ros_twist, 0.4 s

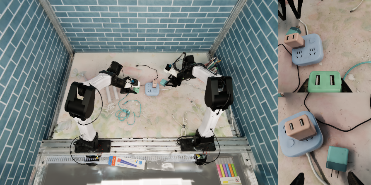R 409 -169 77, 18 61 -77, 91 -41 -11, 61. L 325 55 111, -3 -80 -60, -96 19 -21, 41. Camera -157 50 930, 49 -2 -87, -2 -100 1

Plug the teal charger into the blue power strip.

right_twist: {linear: {x: 0.006, y: -0.027, z: -0.014}, angular: {x: -0.37, y: 0.09, z: -0.22}}
right_gripper: {position: 0.062}
left_twist: {linear: {x: 0.100, y: -0.041, z: -0.022}, angular: {x: -0.45, y: 0.36, z: 0.08}}
left_gripper: {position: 0.000}
